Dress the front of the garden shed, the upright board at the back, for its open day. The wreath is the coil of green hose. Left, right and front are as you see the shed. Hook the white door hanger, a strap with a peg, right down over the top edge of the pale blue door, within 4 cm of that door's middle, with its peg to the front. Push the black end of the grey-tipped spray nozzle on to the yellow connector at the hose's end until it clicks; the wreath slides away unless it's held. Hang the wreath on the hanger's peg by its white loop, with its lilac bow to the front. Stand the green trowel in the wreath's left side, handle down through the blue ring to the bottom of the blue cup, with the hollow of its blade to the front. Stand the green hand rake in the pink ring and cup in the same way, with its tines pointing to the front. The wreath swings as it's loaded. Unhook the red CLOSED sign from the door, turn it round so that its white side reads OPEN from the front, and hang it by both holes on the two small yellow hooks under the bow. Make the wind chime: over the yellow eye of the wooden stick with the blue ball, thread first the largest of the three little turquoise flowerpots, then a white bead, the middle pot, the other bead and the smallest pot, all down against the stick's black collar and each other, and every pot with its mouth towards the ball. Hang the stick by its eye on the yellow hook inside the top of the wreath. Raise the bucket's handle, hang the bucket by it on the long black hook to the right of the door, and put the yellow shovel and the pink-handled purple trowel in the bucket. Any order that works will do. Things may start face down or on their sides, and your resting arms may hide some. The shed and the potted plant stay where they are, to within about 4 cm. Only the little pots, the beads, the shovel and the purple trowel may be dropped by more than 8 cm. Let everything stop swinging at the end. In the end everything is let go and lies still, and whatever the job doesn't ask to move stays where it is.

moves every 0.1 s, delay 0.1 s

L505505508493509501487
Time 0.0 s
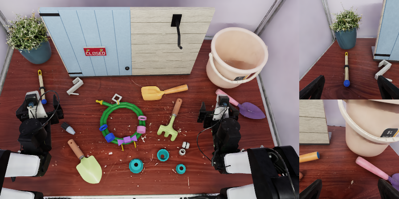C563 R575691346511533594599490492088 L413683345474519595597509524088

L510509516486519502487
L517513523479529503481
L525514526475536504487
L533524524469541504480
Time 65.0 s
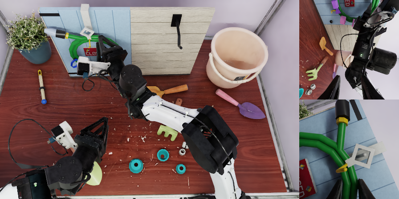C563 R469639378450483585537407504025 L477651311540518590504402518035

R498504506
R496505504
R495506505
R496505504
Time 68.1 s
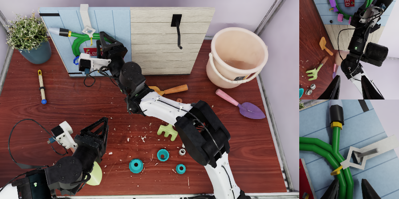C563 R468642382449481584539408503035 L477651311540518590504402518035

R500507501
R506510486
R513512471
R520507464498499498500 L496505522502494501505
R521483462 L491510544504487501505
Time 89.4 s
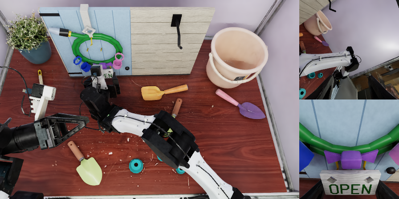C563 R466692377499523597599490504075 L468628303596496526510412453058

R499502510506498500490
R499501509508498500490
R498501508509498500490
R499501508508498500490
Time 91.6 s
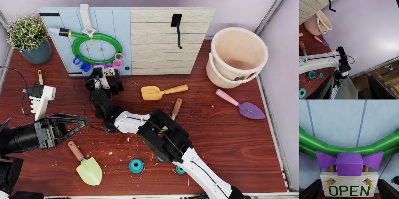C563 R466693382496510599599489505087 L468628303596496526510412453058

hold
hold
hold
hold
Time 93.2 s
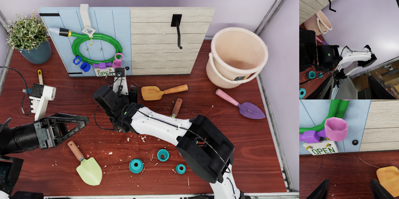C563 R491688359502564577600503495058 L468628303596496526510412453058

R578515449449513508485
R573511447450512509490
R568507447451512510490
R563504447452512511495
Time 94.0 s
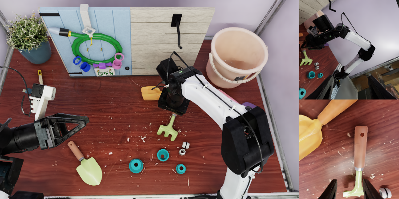C563 R535695339500600499591500459040 L468628303596496526510412453058

R499493480490497503500
R496493486494496503500
R497493490496496501500
R498494492497496501500
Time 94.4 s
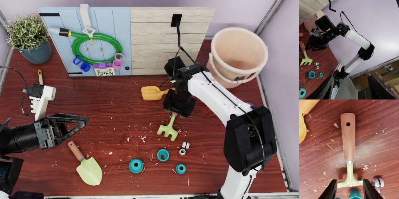C563 R535695336497600492591499459040 L468628303596496526510412453058

R498494494499497500500
R499496497
R500496499
R500497500
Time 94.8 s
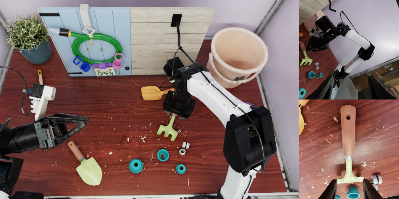C563 R535694334498599490592498462040 L468628303596496526510412453058

R500497501
R500497501
R500497502
R500497501
R500497501
R500498501
hold
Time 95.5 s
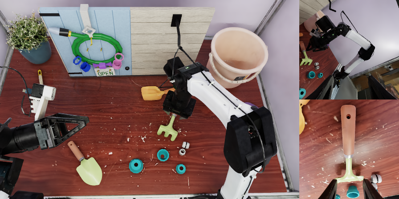C563 R535694334498600491592499462040 L468628303596496526510412453058

hold
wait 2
R499511498
R497520497499500500500
R497520497
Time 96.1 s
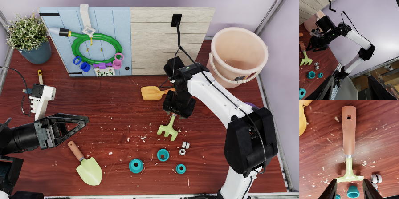C563 R535695334497600491592499462040 L468628303596496527510412453058

R497522497
R498522499
R499525498
R499524498498500500500
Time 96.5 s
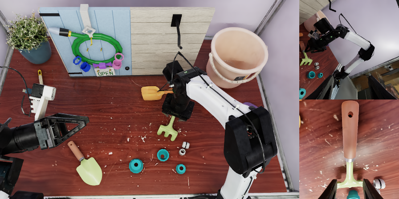C563 R534699333497600492593500463040 L468628303596496527510412453058

R498523499
R498523498497500499500
R499523497496500499500
R500524495496500498500
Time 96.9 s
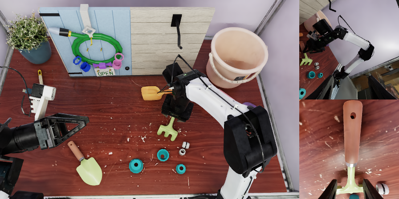C563 R533701334496600493593501463040 L468628303596496527510412453058

R501525495496500498500
R501522495496500498500
R501520496496500498500
R501517495496500498500
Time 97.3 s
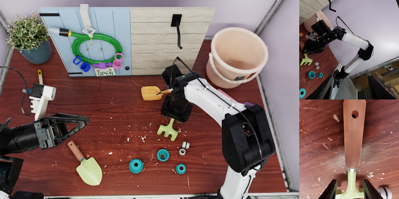C563 R533703334496600493593501463040 L468628303596496527510412453058

R501516495496500498500
R502516494496500498500
R502516494496501498479
R502514494496501498479
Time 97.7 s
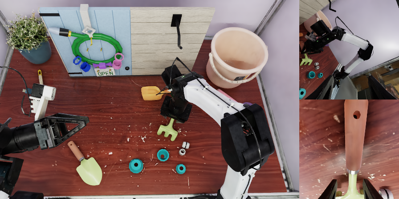C563 R533705333497600492593500463030 L468628303596496527510412453058

R501508497497501499489
R500505499
R500505499
R500504499
R500504499499500500479
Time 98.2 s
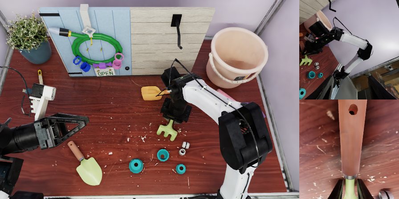C563 R534706333497600490593499463021 L468628303596496527510412453058

R500504499499500500479
R501504499499500499480
R501504499499500500480
R501504499499500500480
R500504499
R501504499
R500504499
R500504499
R501504499
R501504499
R500504499
R501504499
R501504499
R501504499
R500504499
R500504499
R500504499
R501487499 L503502504512502503500
R501471499 L506505507525503505500
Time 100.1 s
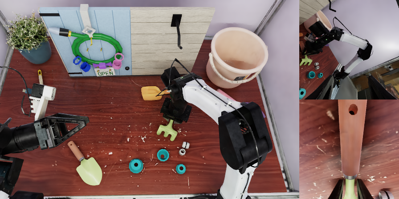C563 R534706333497599490593499463021 L468628304596496526510413452058

R495456493500500503490 L508508511537504507500
R489443488501499506490 L509508511544505508500
R475433472501499516490 L511505509550505508495
R464423460501498526490 L512503507553506508495
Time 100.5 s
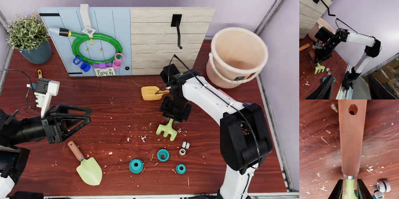C563 R531698330494599487593500463021 L470633311597497524515432428056

R459413457500500535490 L513501505555505506495
R460410457497501540490 L512502506555505505500
R463409466493502543490 L513502505555504504500
R464406473492503545490 L514502505555504503500
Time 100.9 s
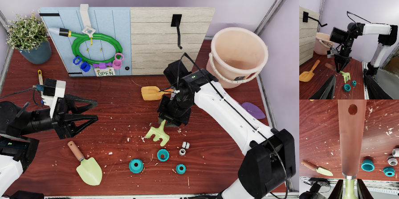C563 R519675318462591485588531463021 L473636315598494517515474405052

R463399486493505548490 L516501504555503502500
R463391494494506550490 L517502505555503502500
R461398497493505549490 L518501505555502501500
R458408498493503547490 L520499507555501499500
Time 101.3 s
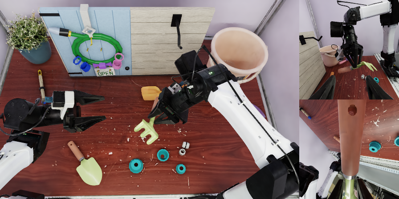C563 R508653317428566480566557451021 L478640318599491510512521403052

R470431497496501535490 L524497510555500498500
R483448497501499524490 L527496512555500497500
R494461495504499515490 L529496515552498497500
R498467493506498511490 L531497518548497497500
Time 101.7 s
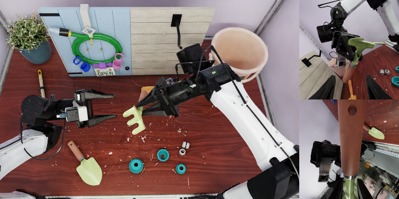C563 R501644318414547479550565443021 L486642322599488502509565424052

R500471493507498509490 L522497513533497497500
R501472493507498509490 L513496509520497498500
R501475494507499507490 L505496505510497498500
R501482496506499505490 L504496503505498499500
